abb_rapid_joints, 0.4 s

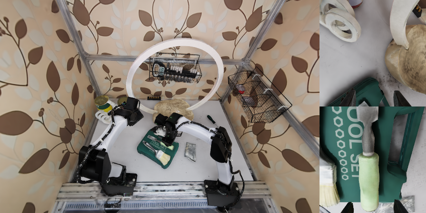R joints 57 118 102 -75 1 -10, 218 25 114, 1 -1 -100, 92 -40 1, 47. L joints -11 74 64 -45 0 -52, 330 243 199, 55 -9 -83, 53 -73 44, 44. Camera -176 90 909, 66 1 -75, 7 -100 4
T_ROB_R: MoveAbsJ [56.8,118.0,102.3,-74.6,1.0,-9.6], vmax, fine, tool0;
T_ROB_R: g_MoveTo 46.7;
T_ROB_L: MoveAbsJ [-11.0,73.9,63.6,-45.4,-0.4,-51.9], vmax, fine, tool0;
T_ROB_L: g_MoveTo 44.0;

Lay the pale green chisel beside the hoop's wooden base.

T_ROB_R: MoveAbsJ [57.6,118.0,94.7,-65.8,1.1,-8.1], vmax, fine, tool0;
T_ROB_R: g_MoveTo 45.9;
T_ROB_L: g_MoveTo 45.1;
